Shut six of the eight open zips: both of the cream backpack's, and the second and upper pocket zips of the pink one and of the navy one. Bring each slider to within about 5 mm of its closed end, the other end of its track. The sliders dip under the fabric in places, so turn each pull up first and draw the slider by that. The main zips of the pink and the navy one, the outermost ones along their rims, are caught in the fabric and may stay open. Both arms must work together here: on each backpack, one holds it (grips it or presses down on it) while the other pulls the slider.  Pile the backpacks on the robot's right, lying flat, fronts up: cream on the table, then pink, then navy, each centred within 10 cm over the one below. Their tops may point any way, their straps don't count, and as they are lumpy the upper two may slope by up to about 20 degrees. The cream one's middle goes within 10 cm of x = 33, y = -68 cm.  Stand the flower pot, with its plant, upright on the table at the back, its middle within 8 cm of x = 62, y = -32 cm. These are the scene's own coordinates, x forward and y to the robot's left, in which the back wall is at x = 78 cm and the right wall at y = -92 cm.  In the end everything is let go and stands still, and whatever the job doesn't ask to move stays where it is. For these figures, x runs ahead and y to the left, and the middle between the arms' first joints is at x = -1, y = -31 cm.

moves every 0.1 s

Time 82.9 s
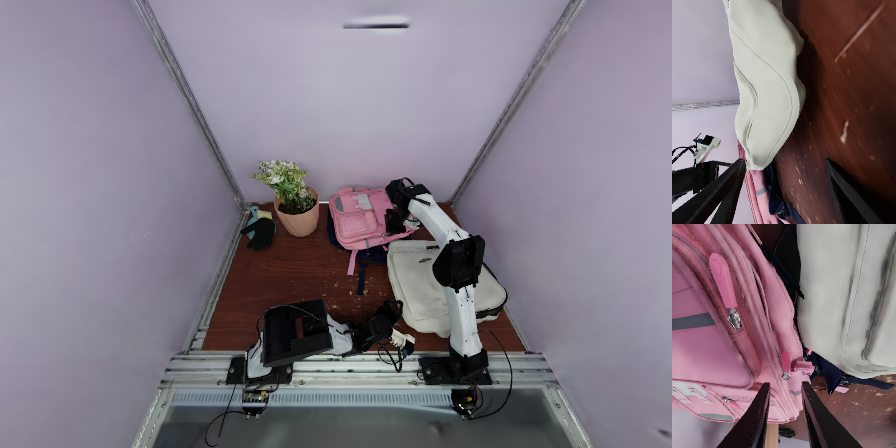C550 R552671378494598517498516401030 L549690303570542557469591471076

R500505496498502501500 L490430485517504489500
R500505496498502501500 L489427498517504486500
R500504496498502501500 L489423509517504484500
R500503496 L488420519518505482506
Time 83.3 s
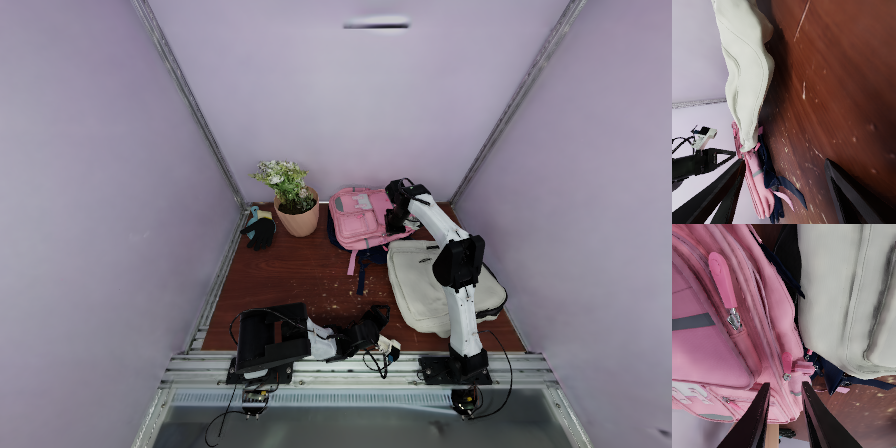C550 R552671378494598517497517401030 L536690301567547557464588470077

R500504496498501501500 L488417526518505481506
R500504496498501501500 L490416530520507480506
R500504496 L494415531521509480500
R500504495497502501500 L499417534523510480500
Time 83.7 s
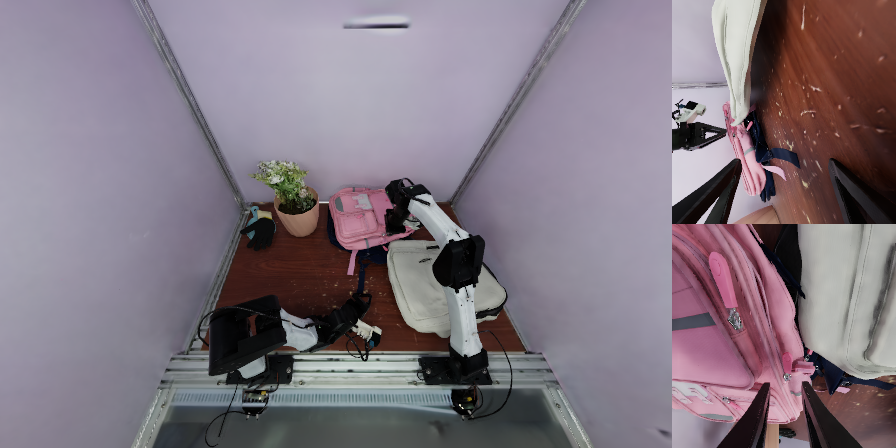C550 R552671378494598517497517401030 L521689310564551558465586463084

R500504495497502501500 L503416537525510480500
R501503496 L507419542526511481500
R501503496 L508420546528511482500
R501503496 L509421551530511482500
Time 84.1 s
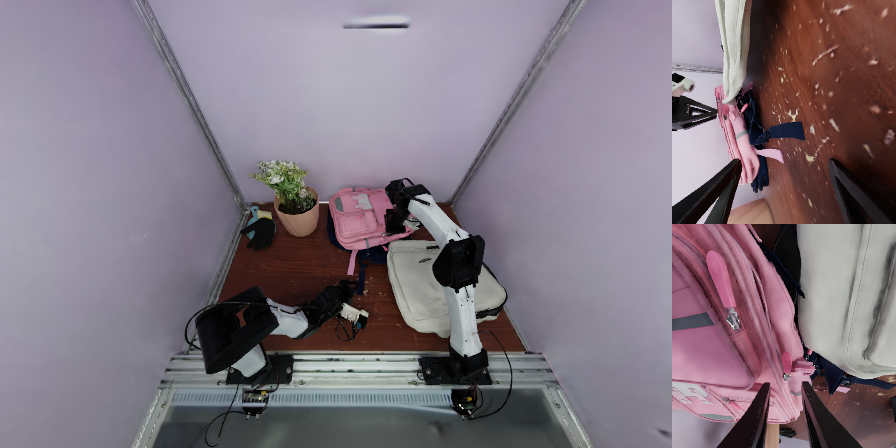C550 R552671378494598517497516401030 L512689321563552557470585456084

R500503497 L510423554531512483500
R501503497 L510425557533512485500
R501503497 L510427561534512487500
R501503497 L507429562535511489500
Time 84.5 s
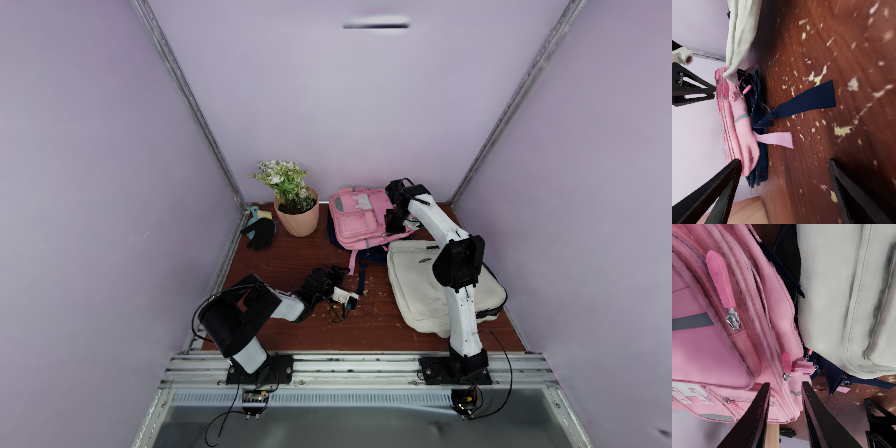C550 R552671378494598517497516401030 L505689335566550557477585453084

R501503497 L505432563536511491500
R500503497 L502434563537510493500
R501503497 L500436564537510495500
R501503497 L497439565537510497500
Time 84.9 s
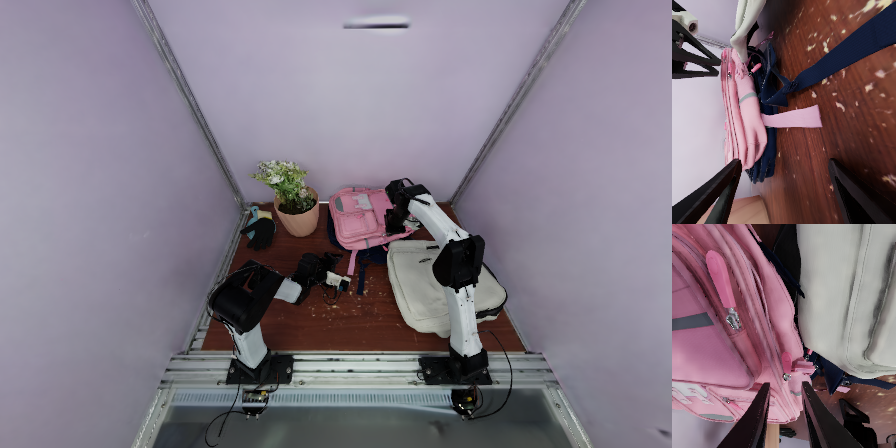C550 R552671378494598517497516401030 L500689350568545557483586452084

R501503497 L495441566537509499500
R501503497 L493444566536508501500
R501503497 L492446565536508502500
R501503497 L499447550535508503500
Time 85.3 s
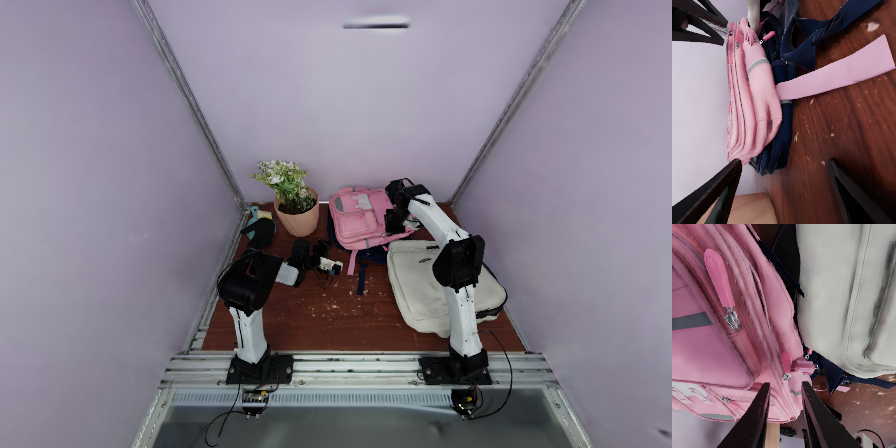C550 R551671378493598516496516401030 L493689366570541559487587453084

R501503497 L505447534535508504500
R501503498 L510447522535508505500
R501502498 L511447520535508506500
R502502498 L511447520535507506500
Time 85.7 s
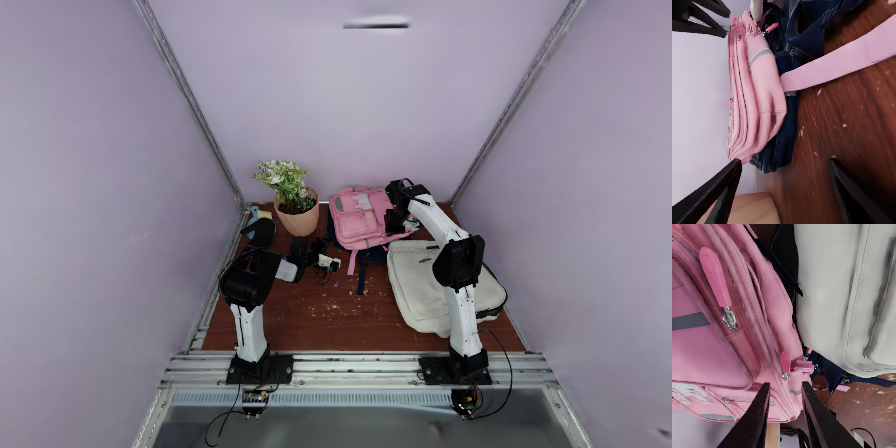C550 R551671378493598516496516401030 L492689368570541558487588454084

R502502498 L511447520534507505500
R502502498 L511447520534507505500
R502502498 L511447520534507505500
R502502498 L511447520534507505500
R501502498 L511447520534507505500
R501502498 L511447520534507505500
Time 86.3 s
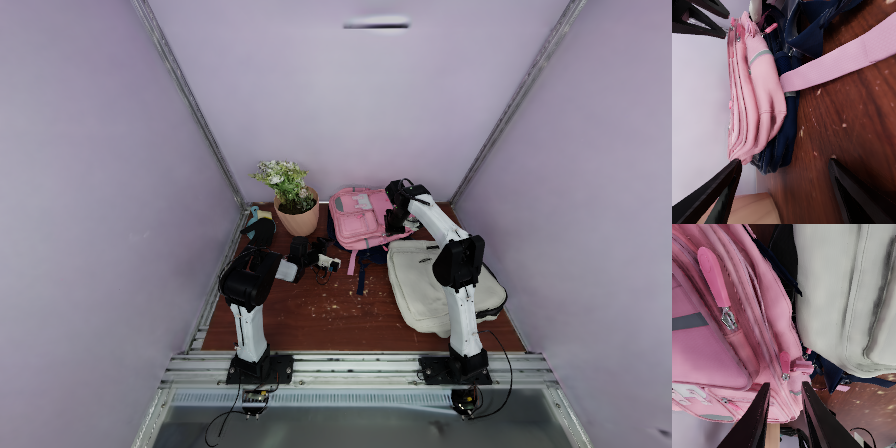C550 R551672378493599516496516401030 L492689368570541558486588455084

R501501499 L510448520534506505500
L509449519532506504500
L507453517530505503500
L506455515528504502500
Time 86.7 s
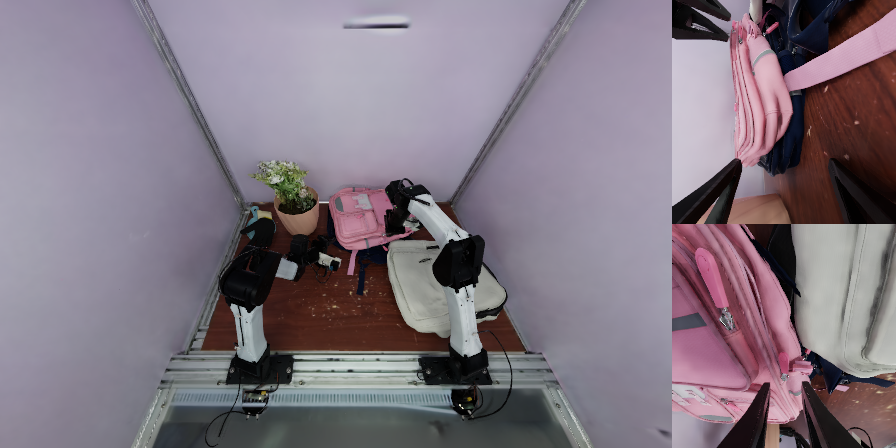C550 R551672378493599515496515401030 L493687369571540559483590459084

L506456515527504502500
L506456515527504501500
L505456515527504501500
L506456514527504501500
L506456514527504501500
L507456514527504501500
L506456514527504501500
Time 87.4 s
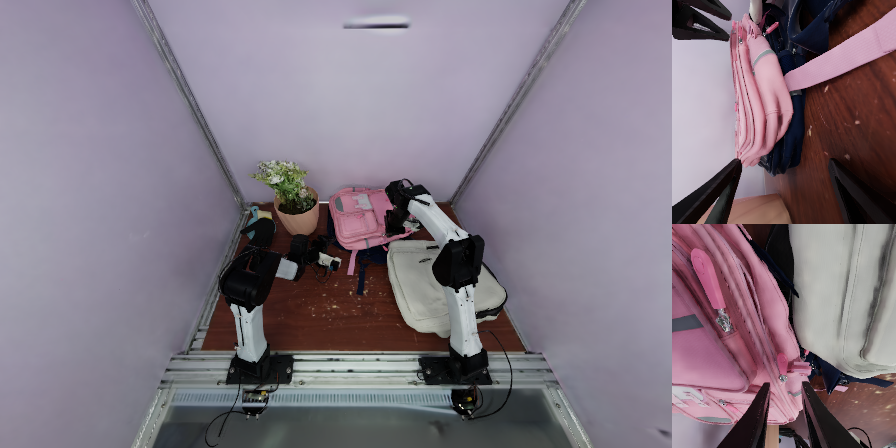C550 R552672377494599515496514401030 L493687370571540559483590460084

L506456514527504501500
L506456514527504501500
L506456514527504501500
L506456514527504501500
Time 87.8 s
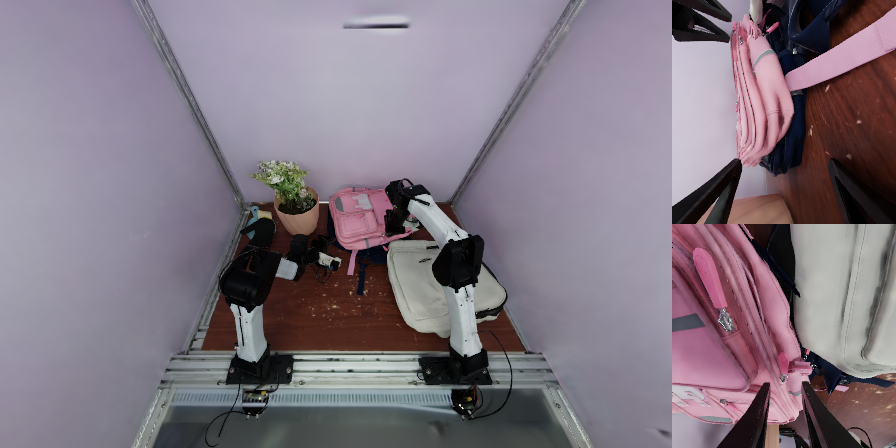C550 R551672378493599515496515401030 L493686370571539559482591462084

L506458514525503501500
L505461512523503501500
L504466509519502500500
L503470507517502500500
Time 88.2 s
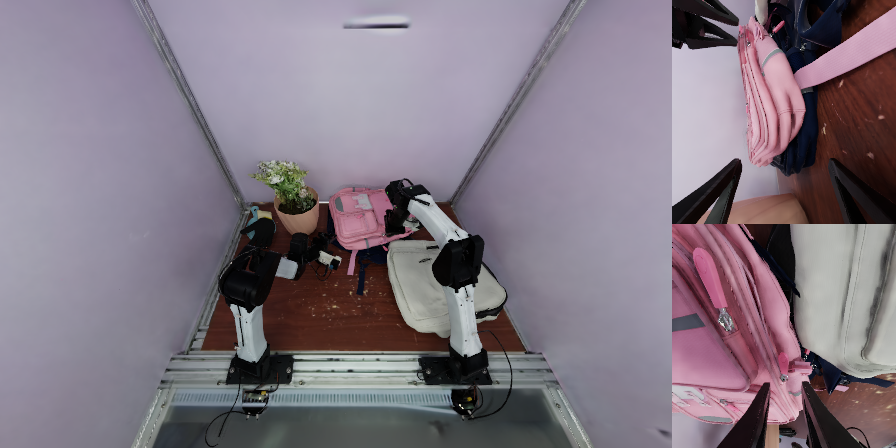C550 R551672378493599515496515401030 L494683371571535561481593469084

L503472507516502500500
L503472507515502500500
L503472506515501499500
R506504503500499500500 L503473506515501499500
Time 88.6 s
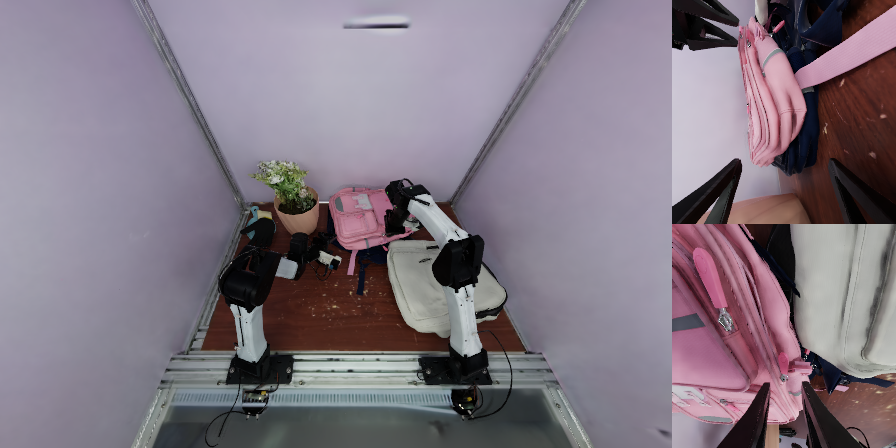C550 R551672378493599515496515401030 L494683372571535561481593470084

R512508507 L503473506514501499500
R511508507 L503474506514501499500
R508508505 L503474506514501499500
R503511502 L503474506514501499500
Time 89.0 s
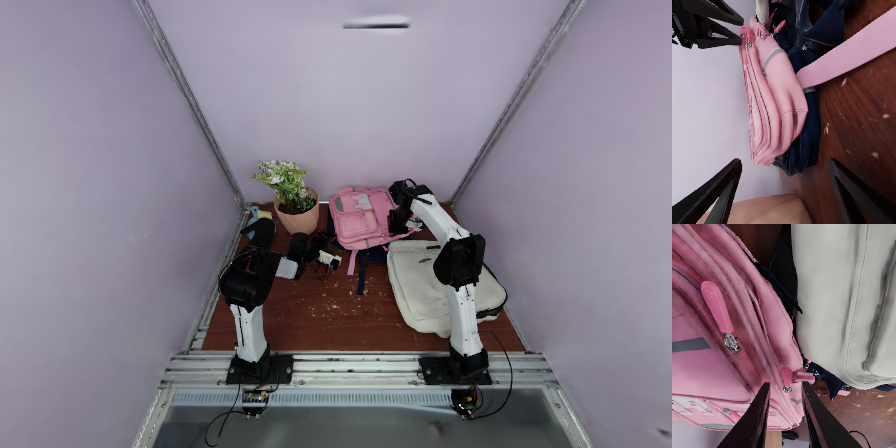C550 R555673379494599514494514401030 L494683372571534561481594470084

R500514501 L503474506514501499500
R499518500 L503474506514501499500
R499514501 L503475505514501499500
R499515501 L502476505512501499500
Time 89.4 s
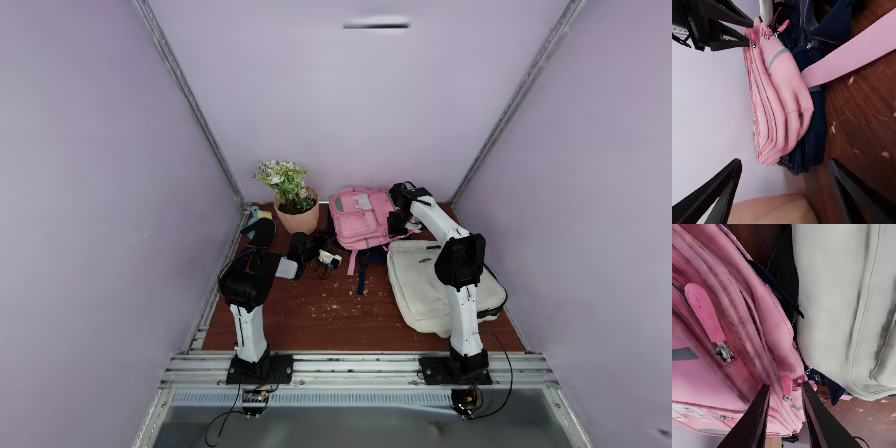C550 R555676379494599514495514401030 L494680372572531562481595474084

R499515500 L502481504510501500500
R499517500 L502485503508501500500
R499519500 L502488502507501500500
R499522500 L502488502507501500500
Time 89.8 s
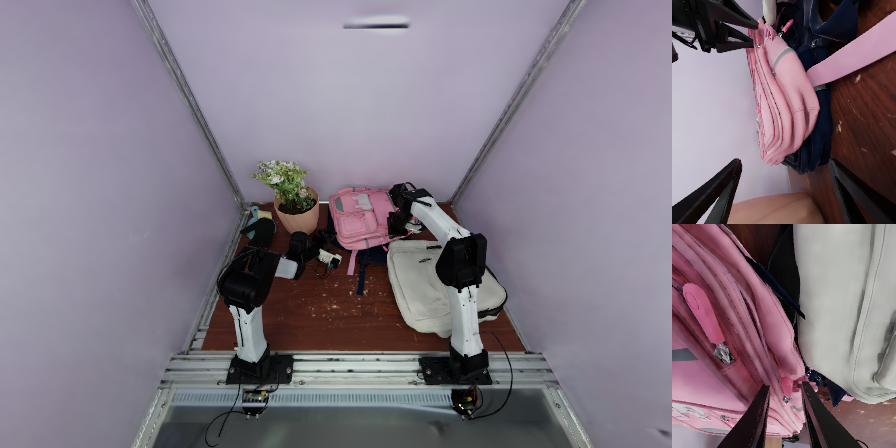C550 R555676379493599516494515401030 L494679373572530563480595476084

R499524500 L502488502507501499500
R500523500499497499500 L502488502507501499500
R500523500498497499500 L502488502506500499500
R499523500498498499500 L502489502506500499500
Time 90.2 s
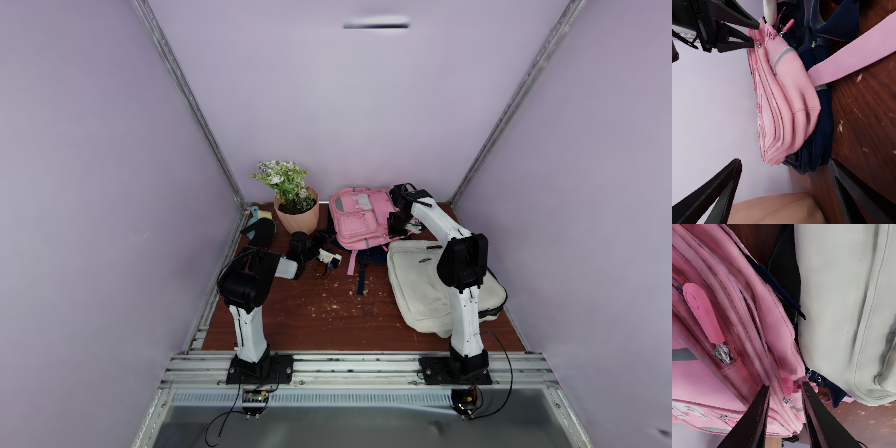C550 R555677379493598517495516401030 L494679373572530563480595477084

R499522500498498499500 L502489502506501499500
R500523500498498499500 L502489502506500499500
R499522500498498499500 L502489502506500499500
R500522500498498499500 L502489502506501499500
R499522500498498499500 L502489502506501499500
R499522500498498499500 L502489502506500499500
R499522500498498499500 L502489502506500499500
R499522500498498499500 L501489502506500499500
R499522500498498499500 L501490502506501499500
R499522500498498499500 L501490502505500500500
R500522500498498499500 L502490502505500500500
R499522500498498499500 L502490502505500499500
R499522500498498499500 L501490502505501500500
R499522500498498499500 L501490502505500500500
R499522500498498499500 L501490502505500500500
R500522500498498499500 L501490502505500499500
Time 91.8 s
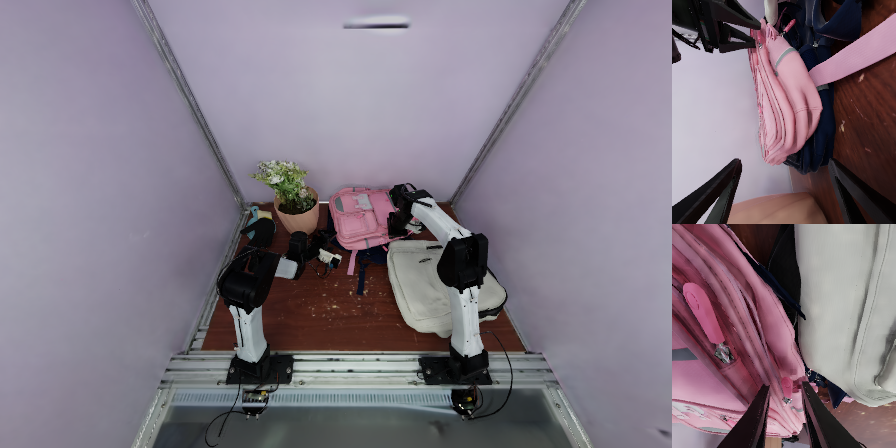C550 R555677379493598517495516401030 L494678373572529563481596478084

R500522500498498499500 L501491502505500500500
R499522500498498499500 L501491502505500500500
R499522500497498499500 L501491502505500500500
R500522500497498499500 L501491502505500500500
R499522500498498499500 L501491502505500500500
R499522500498498499500 L501492502505500499500
R499522500498498499500 L501493502504500499500
R499522500497498499500 L501495501503500500500
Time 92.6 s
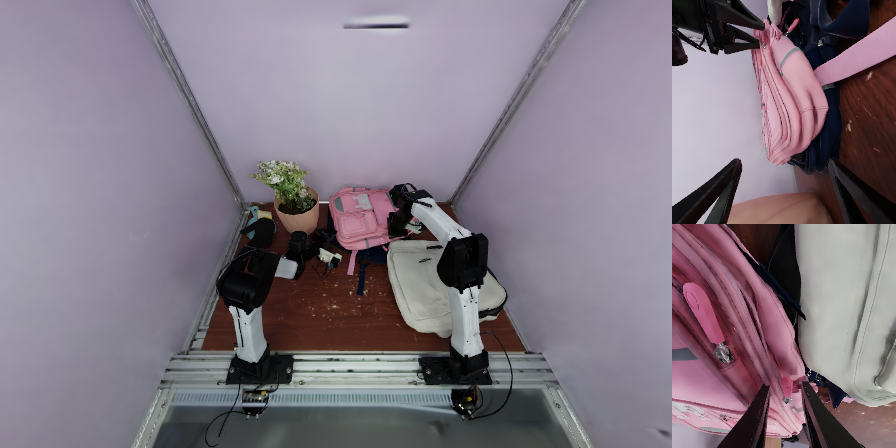C550 R555677379493598517495516401030 L494677373572527564481596481084

R500522500498498499500 L500498500
R500522500498498499500 L500498500
R499522500498498499500
R499522500497498499500
R499522500497498499500
R499522500498498499500
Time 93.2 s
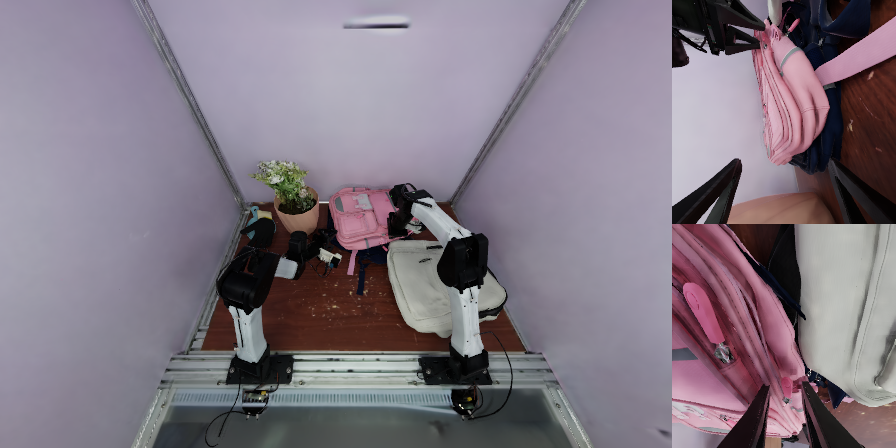C550 R555677379493598517495516401030 L494676373572527564480596481084

R500522500498498499483
R500522500498498499483
R499523497496498499491
R500522500497498498500
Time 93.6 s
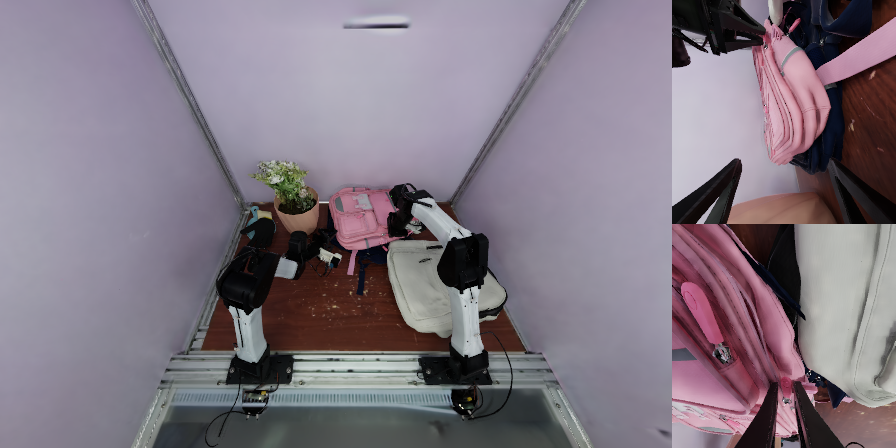C550 R555677379493598517495516401014 L494676373572527564481596482084

R500522500498498498500
R500521500498498498500
R500521500498498498487
R500521500498498498487
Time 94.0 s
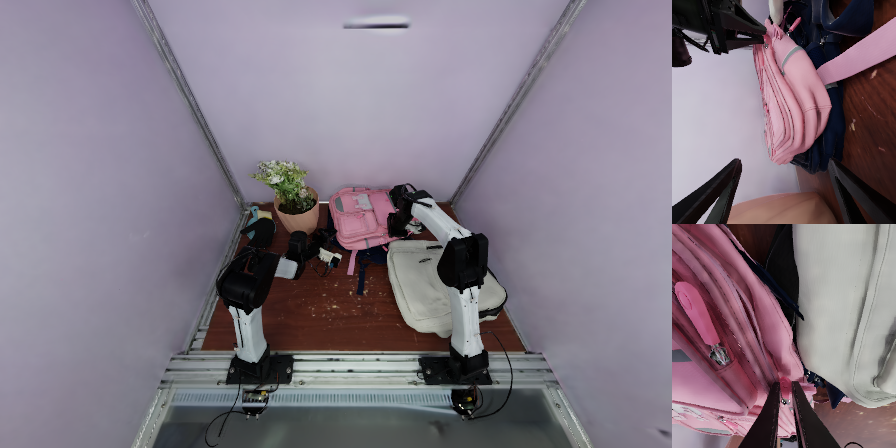C550 R555677379492598516495516401010 L494676373572526564481596482084

R500520501498499498491
R500520501498499498491
R500520501498499498491
R500520501
R500520502
R500520502
R500520501
R500520502
R500520501
R500520501
R500520502
R500520501
R500520501
R500509501498499493491
R500498500498499488491
R499496500498499478491
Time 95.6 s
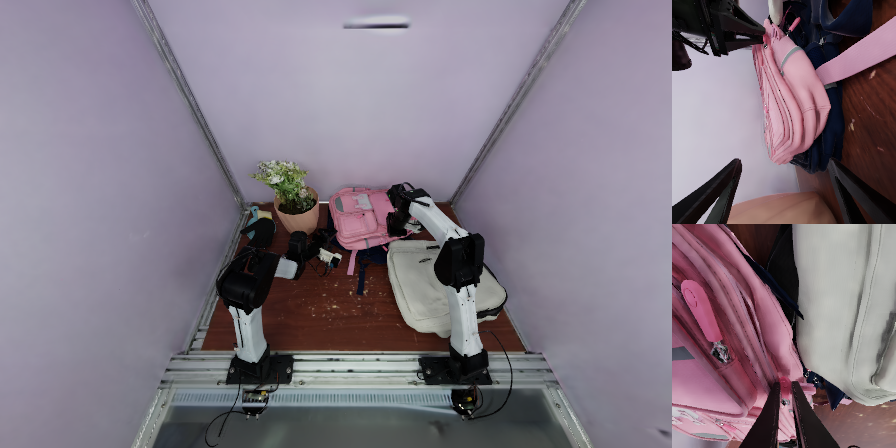C550 R555677379498599514497514401010 L494676373572527564480596482084

R499496500499499470491
R499495500504499467491
R499495501509500467491
R499497501510500471491
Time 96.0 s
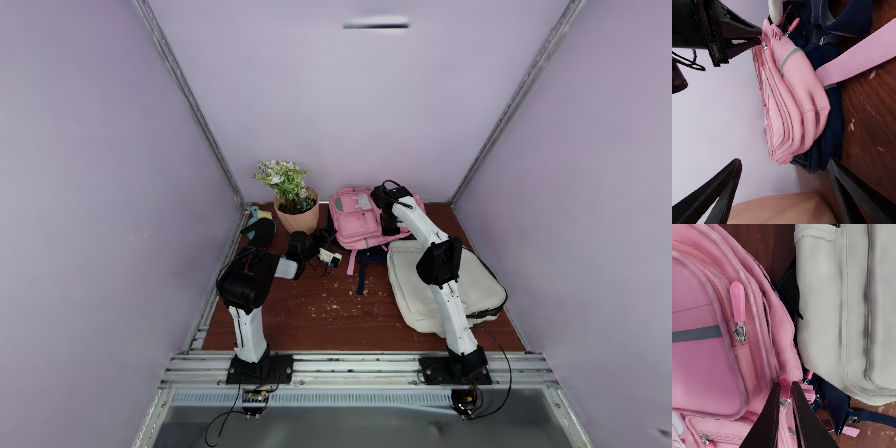C550 R554675379529594517503517401009 L494676373572527564480596482084

R499497503509501476492
R499499504507501485514
R500501503504501491510
R501501503503501496508
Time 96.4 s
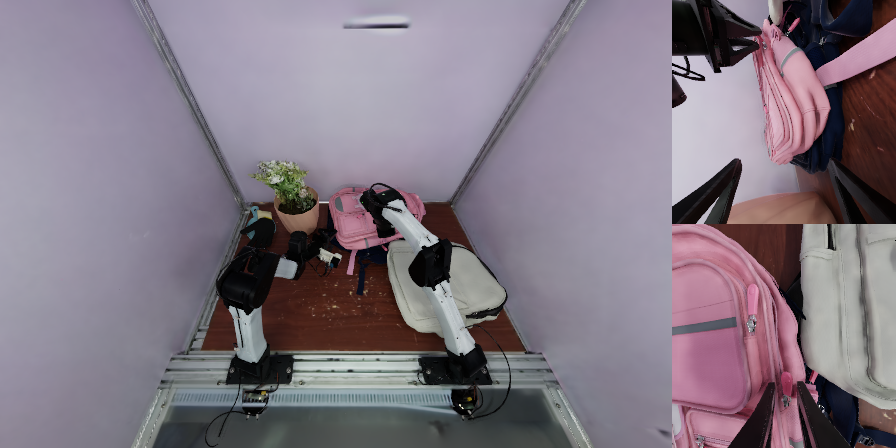C550 R553674379541589522505522403019 L494676373572527564480596482084

R503501502502501496500
R504500501502500496500
R504500501502500496500
R503500501501500496500
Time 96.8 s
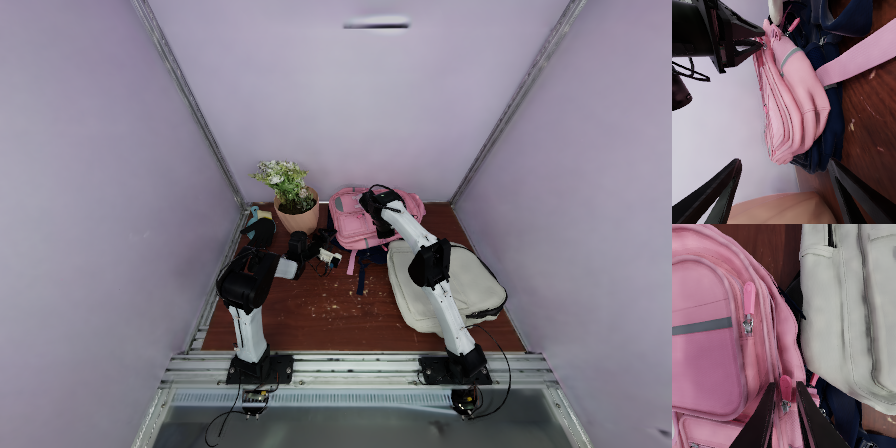C550 R553676379542588521505521402019 L494676373572527564480596482084

R503497501499500503508
R504498501497499509508
R504504498493499520500
R506506498491498529500
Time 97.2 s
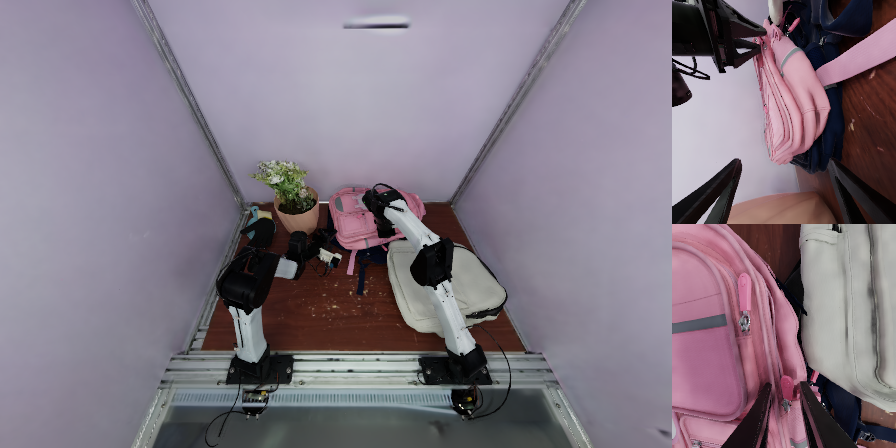C550 R553676379532593519503519402026 L494676373572527564480596482084

R505506498494498537500
R504508499497498540500
R502507501499498529500
R497505506501497517500
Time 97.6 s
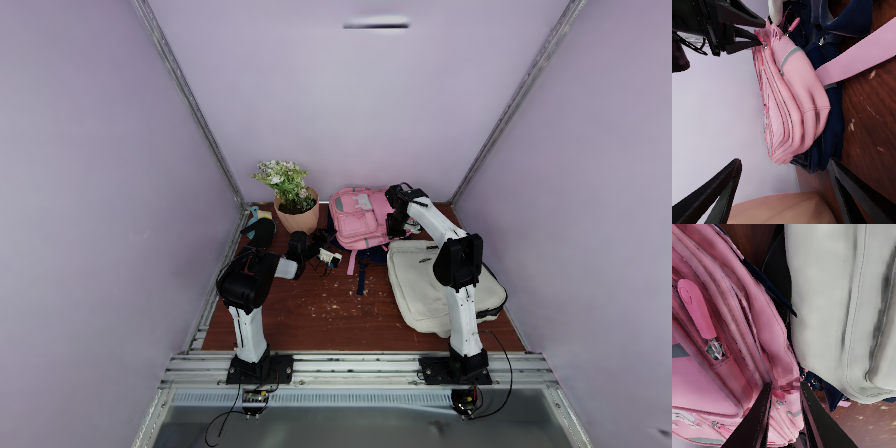C550 R555677377498599513496513401026 L494676373572527564480596482084

R498506506501497506500
R498506504502498502500
R498506504502498501487
R499506504502498501487
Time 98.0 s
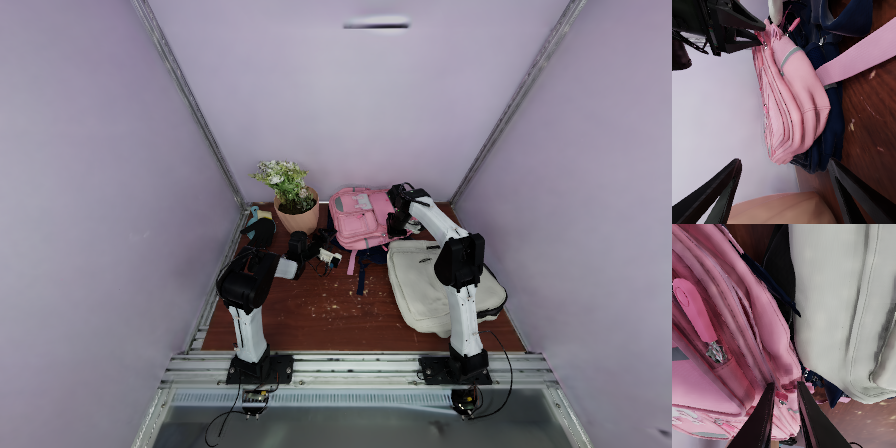C550 R555677379494599514496514401017 L494676373572527564480596482084

R499505502501498501493
R500506499
R499506498
R499506498
R499506498499498500487
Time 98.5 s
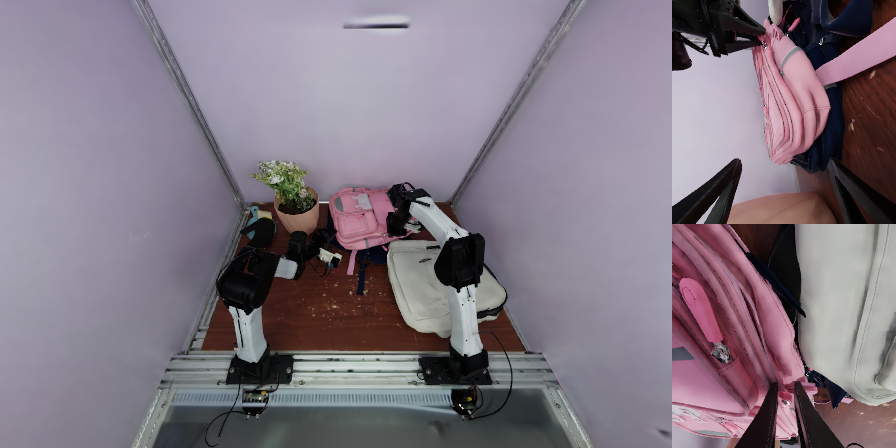C550 R555677379494599515496515401013 L494676373572527564480596482084

R499506498500498500487
R500505498499498500489
R500505498499498500489
R501505498499499500489
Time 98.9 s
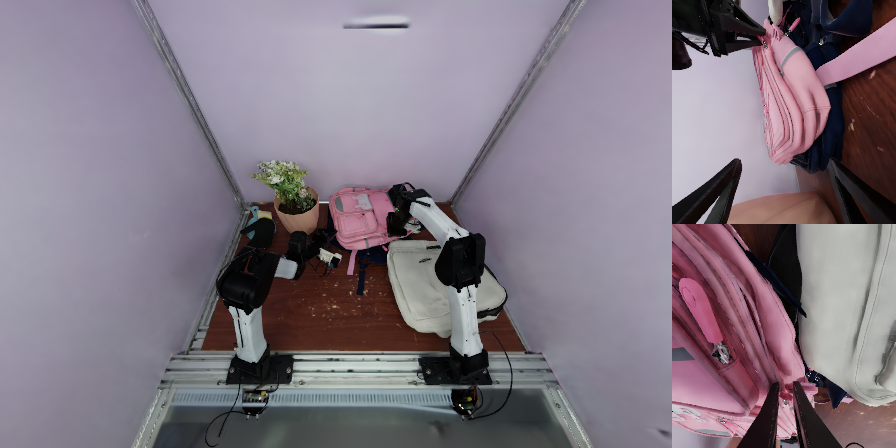C550 R555677379493599515496515401012 L494676373572527564480596482084

R500505498
R500505498
R500505498
R500505498
R500505498
R500505498
R500505498
R500505498
R500505498
R500505498
R500498499500499500490
R500491500
R499484501502499500490
R499477504503499501490
R499471505505499501490
R499466506506499501490
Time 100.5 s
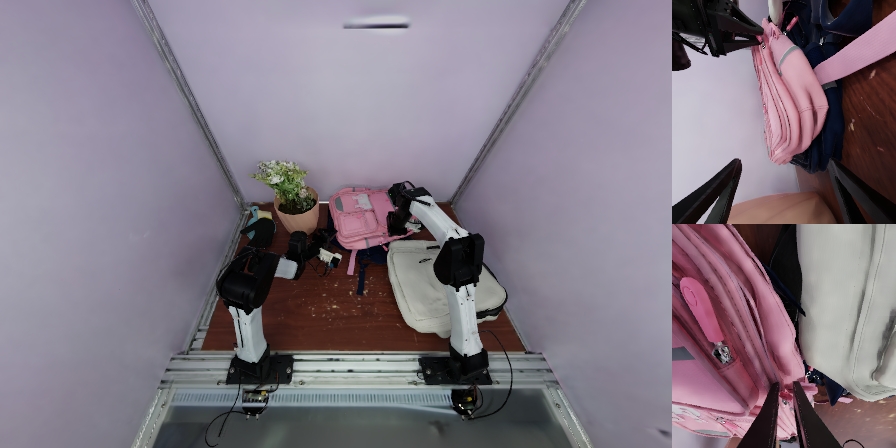C550 R555676379494599513497513401012 L494676373572527564480596482084

R498462506507499502490
R497459509508500502490
R497456512510500503490
R496455513511500503490
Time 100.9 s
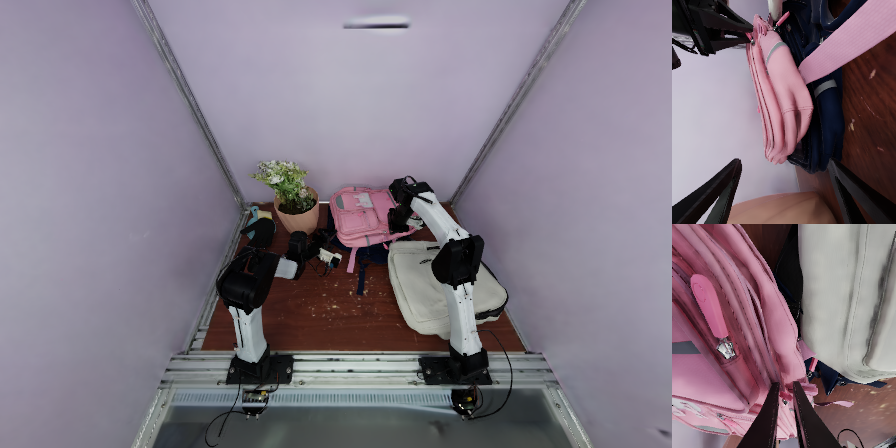C550 R555670378494599512497512401012 L494676373572527564480596482084

R497462513511500503490
R497468513510500502490
R497475512510500502490
R497478512509500502490
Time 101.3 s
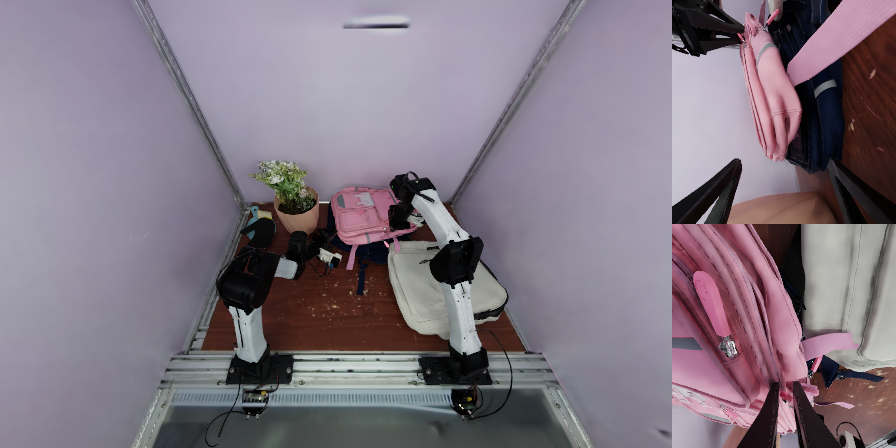C550 R555667379493599514497513401012 L494676373572527564480596482084

R498478511509500502490
R498478511509500502490
R498478511509500502490
R498478511509500502490
R498478511509500502490
R498480511509500502490
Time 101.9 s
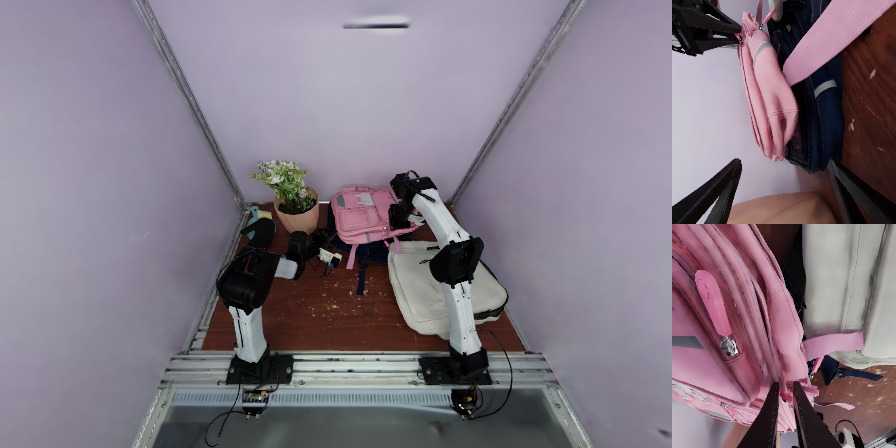C550 R555665379493599514498514401012 L494676373572527564480596482084

R498484511508501502490
R498486510508501502490
R498486510508501502490
R498487510508501501490
R498487510508501501490
R498487510507501501490
R499487510507501501490
R499487510508501501490
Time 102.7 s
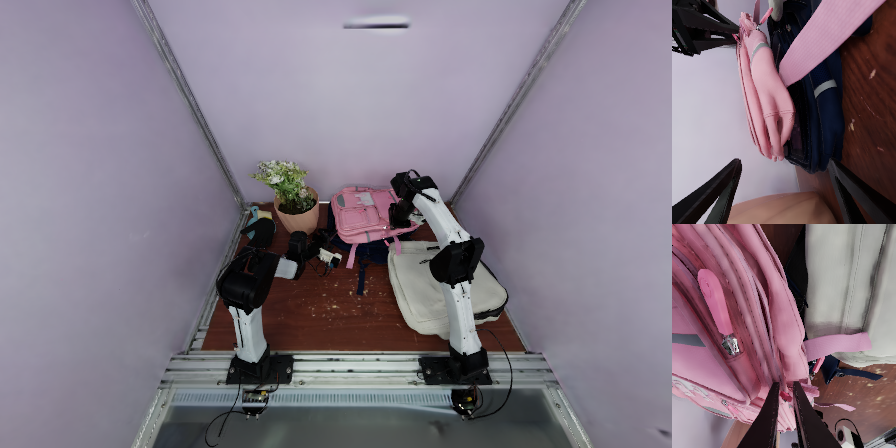C550 R554664379493599515498515401012 L494676373572527564480596482084

R499488510507501501490
R499489510507501501490
R499489510507501501490
R499489510507502501490
R499489510507502501490
R499489509507501501490
R499489509507501501490
R499489509507501501490
R499489509507502501490
R499489509507502501490 L509496505
R499490509507502501490 L518491509500501499500
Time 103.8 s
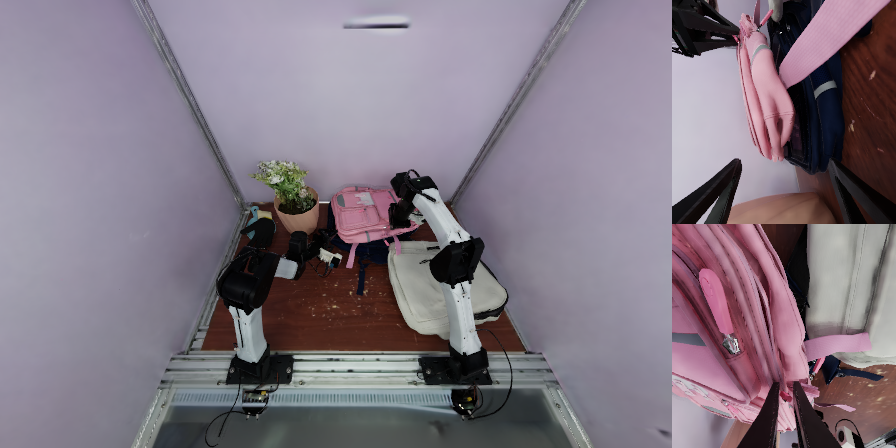C550 R554665379493598516498516401012 L495676373572526564480596482084

R499490509506502501490 L525491515
R499490508506502501490 L526493521
R499490508506502501490 L522504522497499500500
R499491508506502501490 L517517521494498501500
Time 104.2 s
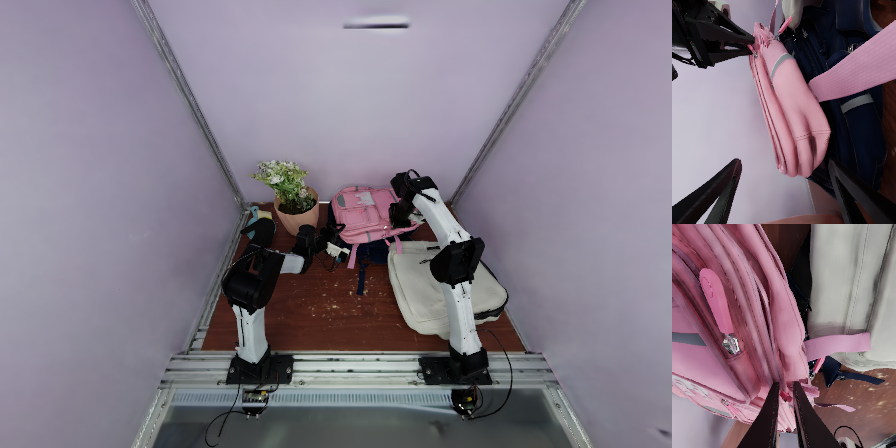C550 R556665380495598517500517401012 L503671377575524562481597485084

R497491507506502503490 L516515521496498501500
R494491505505503505490 L516511522499497501500
R492489505505504506490 L516508522501497500500
R490486505505503507490 L516503523503496500500
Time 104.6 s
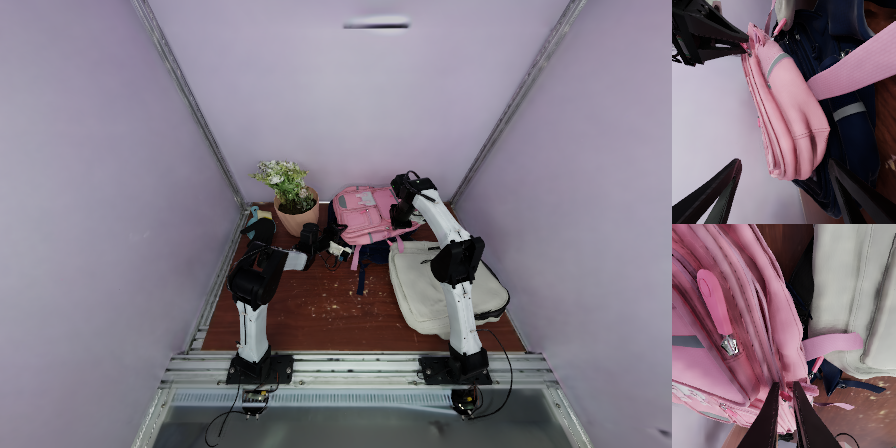C550 R558667380498599517501517401012 L506675378576529559480596478084

R489485504505503507490 L516501523505496500500
R487485504505503508490 L516500524506495500500
R485484505505503508490 L516499526507495500500
R484485505506503509490 L513497525507495500500
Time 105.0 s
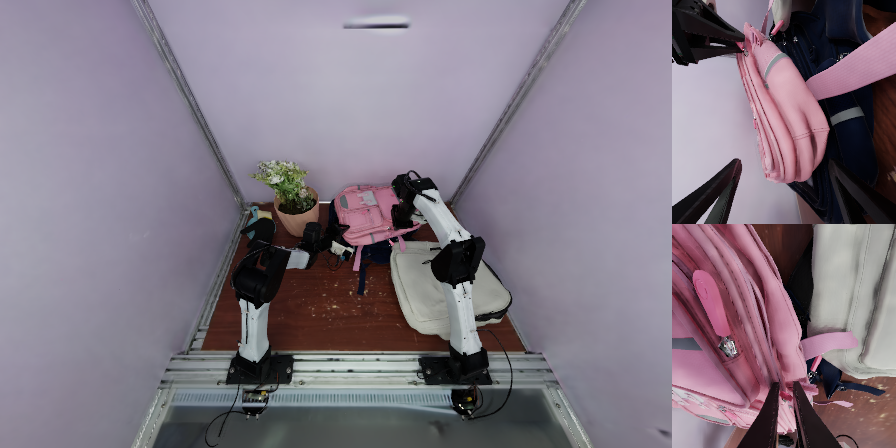C550 R559667380501599516500516401012 L508676379576531557479595476084

R482485505506502510490 L511495524508494500500
R480486505506502510490 L509493524509494500500
R482485507507501509490 L506493518508495499500
R487483509508501506490 L501497512505497499479
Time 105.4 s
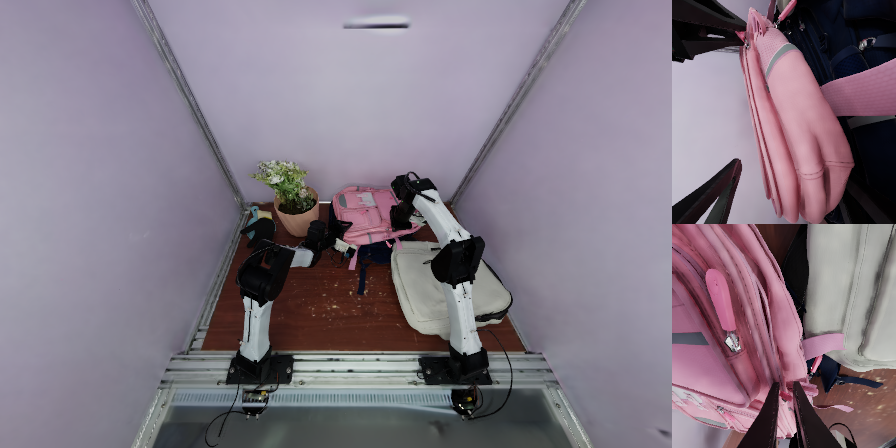C550 R557667379496599514499514401012 L510675383574529561479596479080

R489483510508501505490 L500500510504498499479
R490484509508501505490 L501497509504499499488
R490484509508501505490 L502492509505499498500
R490484509508501505490 L502492509505499498500
R490484509508501505490 L502492509505499498500
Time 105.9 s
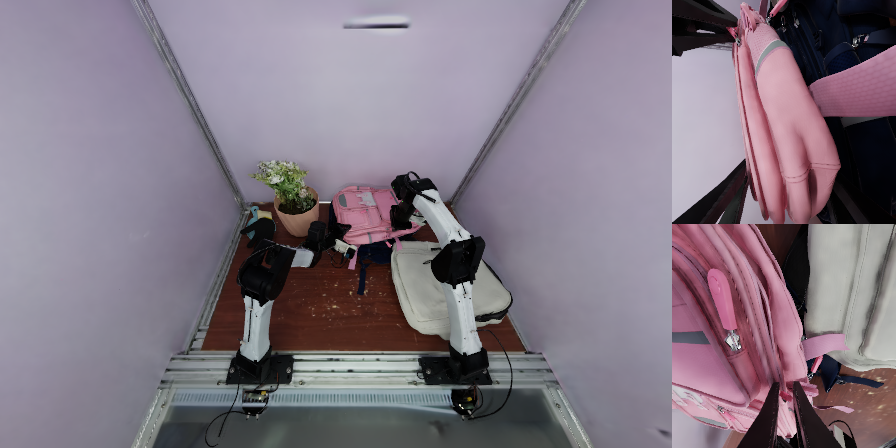C550 R557667379496599514499514401012 L510677383573531561478595478065

R490484509508501505490 L502492509505499498478
R491485509508501504490 L502492509505500498478
R491487509507501504490 L502493508505499498485
R489489509506501504490 L501495508504499498492
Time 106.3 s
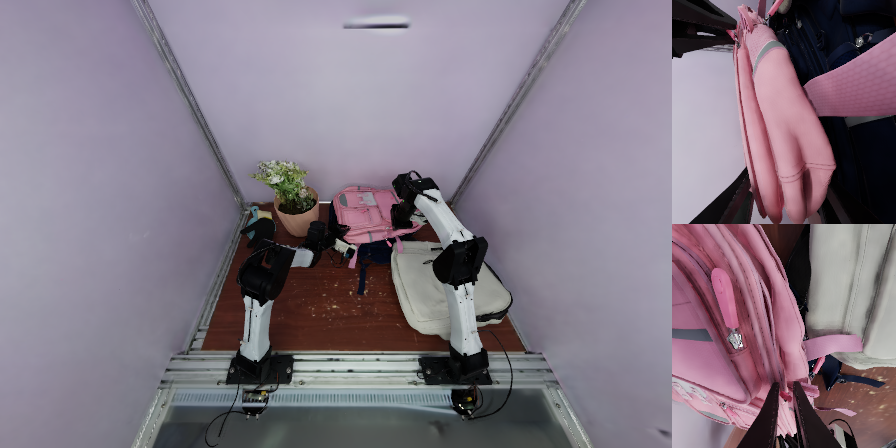C550 R557666379496599517498516401012 L510676383574529561479596480049

R490491508505501504490 L501496508503498498494
R490491508505501504490 L501497508503498498494
R490491508505501504490 L501497508502498498494
R489491508505501504490 L501497508502498498473
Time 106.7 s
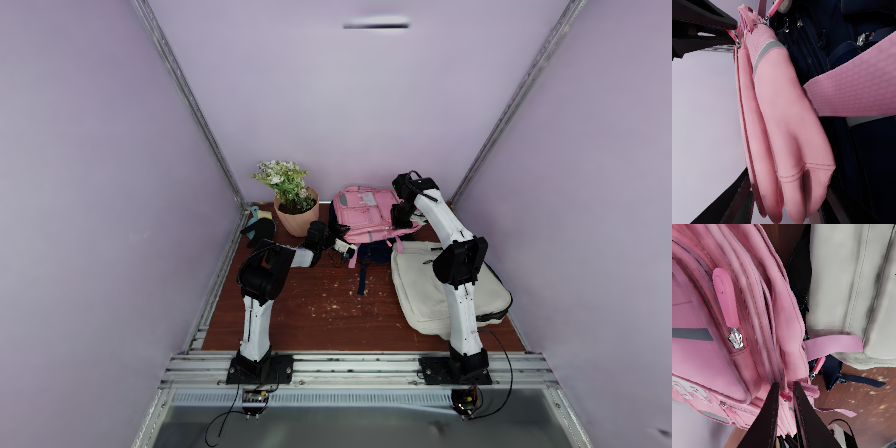C550 R557665380496599517498517401012 L510676383574529561479596481047

R489491508505501504490 L501497508502498498490
R490491507505501504490 L502498507502498498475
R490492507505501504490 L502498507501498498476
R490492507505501504490 L502498507501498498476
R490492507505501504490 L501499507
R490492507505501504490 L502499507
R489492507505501504490 L502499507
R489492507505501504490 L501499507
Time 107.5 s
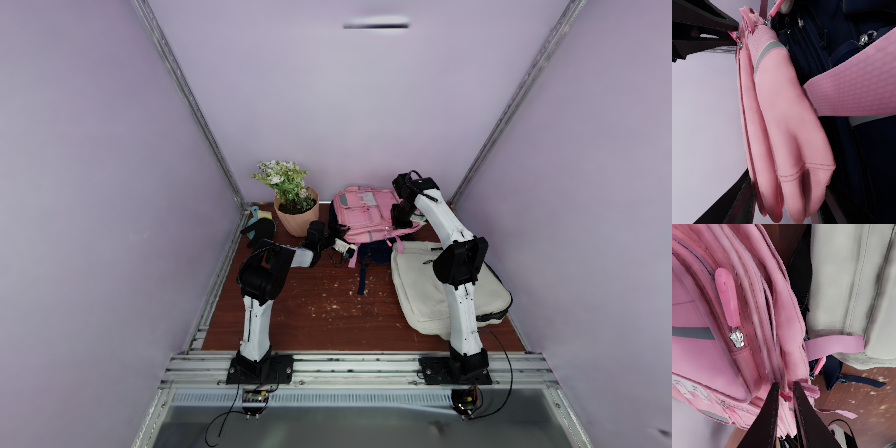C550 R557665380496598517498517401012 L510675383574528561479596482045

R490493507505501504490 L502499507
R489493507504501504490 L501500507
R489493507504501504490 L501500507
R489493507504501504490 L501500507
R489493507504501504490 L501500507
R489493507504501504490 L501500507
R489493507504501504490 L502500507
R489493507504501504490 L501500507
R489493507504501504490 L501500507
R489493507504501504490 L501500507
R489493507504501504490 L501500507
R490494506504501504514 L501500507
R492495505504501505510 L501500507
R493494504504500504529 L501501507
R501504496499499500519 L500502508
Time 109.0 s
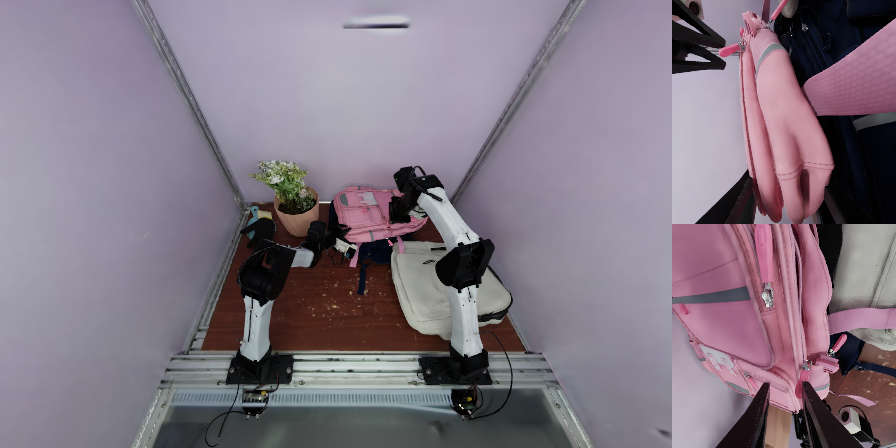C550 R552656385487594532495532405036 L511674383575526561480597483044

R510513486490499496519 L498503509
R514517479485499493509 L498503509499497500490
R515505478487499494505 L497503509499497500490
R516502477489500494500 L497504509499497500490
